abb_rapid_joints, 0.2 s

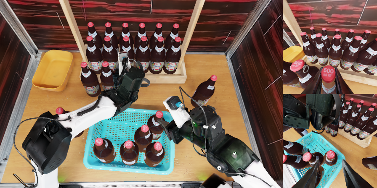R joints 37 50 52 -37 -3 -2, 230 -123 267, 62 53 -57, 65 -76 0, 56. L joints -43 114 83 7 -51 -20, 481 38 226, 95 18 -26, 19 -98 1, 29. Camera -7 -12 867, 48 -4 -88, -1 -100 3
T_ROB_R: MoveAbsJ [36.5,50.2,52.3,-36.6,-2.6,-2.1], vmax, fine, tool0;
T_ROB_R: g_MoveTo 55.9;
T_ROB_L: MoveAbsJ [-42.8,114.0,83.3,7.4,-51.1,-19.9], vmax, fine, tool0;
T_ROB_L: g_MoveTo 28.7;

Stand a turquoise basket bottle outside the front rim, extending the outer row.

T_ROB_R: g_MoveTo 56.5;
T_ROB_L: MoveAbsJ [-42.5,114.8,81.6,10.2,-49.5,-18.8], vmax, fine, tool0;
T_ROB_L: g_MoveTo 0.0;
